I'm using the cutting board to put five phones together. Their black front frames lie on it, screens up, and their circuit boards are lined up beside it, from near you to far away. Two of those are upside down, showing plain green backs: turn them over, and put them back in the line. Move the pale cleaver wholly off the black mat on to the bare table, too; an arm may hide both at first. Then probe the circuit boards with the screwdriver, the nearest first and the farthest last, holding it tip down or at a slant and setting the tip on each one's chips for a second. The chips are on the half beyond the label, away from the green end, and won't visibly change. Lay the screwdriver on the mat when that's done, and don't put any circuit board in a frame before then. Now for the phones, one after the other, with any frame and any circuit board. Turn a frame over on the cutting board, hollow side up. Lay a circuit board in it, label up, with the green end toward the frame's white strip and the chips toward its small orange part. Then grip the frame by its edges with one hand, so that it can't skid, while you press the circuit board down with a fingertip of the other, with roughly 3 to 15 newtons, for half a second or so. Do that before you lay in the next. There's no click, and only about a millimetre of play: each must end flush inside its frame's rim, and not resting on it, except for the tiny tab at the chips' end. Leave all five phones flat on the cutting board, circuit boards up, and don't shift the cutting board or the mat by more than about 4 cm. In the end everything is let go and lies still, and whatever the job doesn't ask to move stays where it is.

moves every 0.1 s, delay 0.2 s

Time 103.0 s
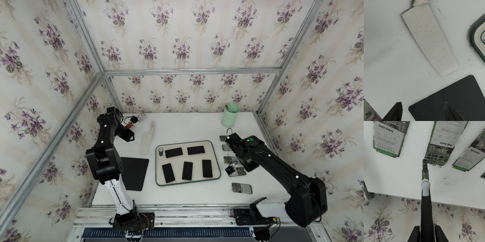C549 R589688339546588513467503594016 L419691385517596524583499444046

R507502515504501498490
R505499509503500498490
R504498505502500498490
R505498503501500497490
R505498502501500497490
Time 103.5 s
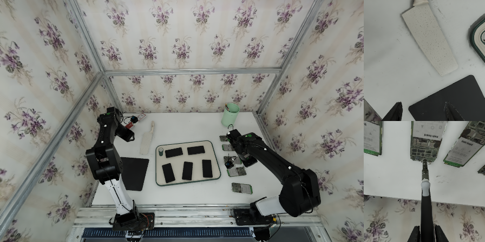C549 R591691345547587514471501596016 L419691385517596524583499444046

R505498502501500497490
R505498502
R504498501
R503499501
R502501500
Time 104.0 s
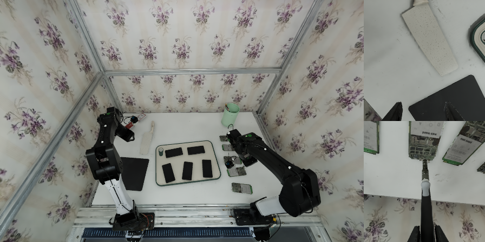C549 R592691346549586515471500596016 L418691385517596524583499444046

R501507500
R500512500
R500515499
R500513499
R500511500
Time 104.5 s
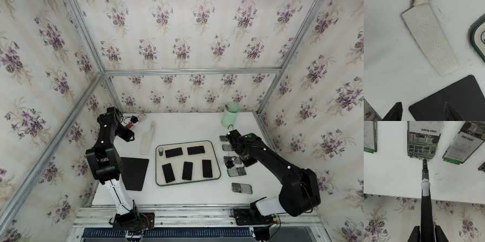C549 R592693346550585515471501596016 L418691385517596524583499444046

R499511500
R500511500
R499512499
R499509500
R499506499
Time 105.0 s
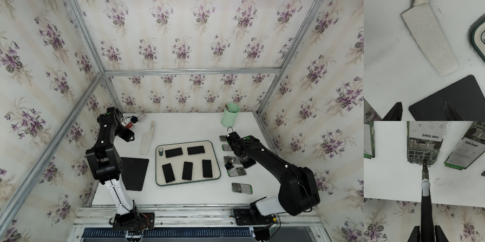C549 R592696346550585515471500596016 L418691385517596524583499444046

R499505499
R499505499
R499505499
R499505499
R499505499
R499505499
R499504499
R499504499
R499504499
R499504499
R499504499
R499504499
R499504499
R499504499
R499504499
R499504499
R499504499
R499504499
R499504499
R499504499
R499500499
R499496499
R499496499
R499496499
R499496499
R499496499
R499482499
R499469499
R495463505
R491466507
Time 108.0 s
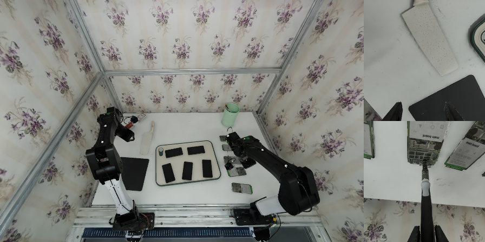C549 R592693346550585515471500596016 L418691385517596524583499444046

R483482514
R477495520496500499490
R472503524497500500490
R471506527
R472505526
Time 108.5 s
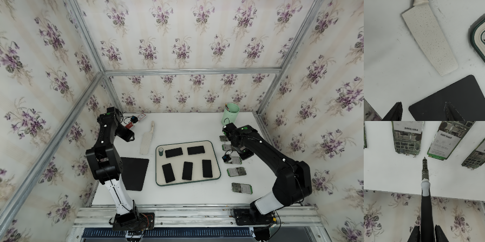C549 R586687355550585515469502595016 L418691385517596524583499444046

R474506523
R482504513
R487503507
R489503504
R491502503
